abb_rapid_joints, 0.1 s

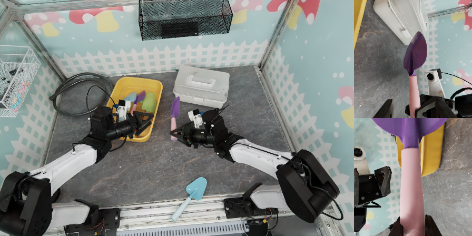R joints 32 78 33 17 -35 71, 268 -31 144, 33 86 -39, -10 -38 -92, 24. L joints -22 80 39 19 39 -65, 323 65 178, 44 -84 -30, -2 -34 94, 47. Camera -82 -26 845, 52 -2 -85, -8 -100 -2
T_ROB_R: MoveAbsJ [31.5,78.0,33.4,16.5,-34.9,70.7], vmax, fine, tool0;
T_ROB_R: g_MoveTo 23.9;
T_ROB_L: MoveAbsJ [-22.0,80.1,38.8,18.7,38.6,-64.7], vmax, fine, tool0;
T_ROB_L: g_MoveTo 46.8;

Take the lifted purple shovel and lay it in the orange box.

T_ROB_R: MoveAbsJ [32.9,83.3,33.2,36.6,-37.7,79.6], vmax, fine, tool0;
T_ROB_R: g_MoveTo 0.0;
T_ROB_L: MoveAbsJ [-24.2,83.3,36.3,33.3,43.1,-77.1], vmax, fine, tool0;
T_ROB_L: g_MoveTo 48.1;
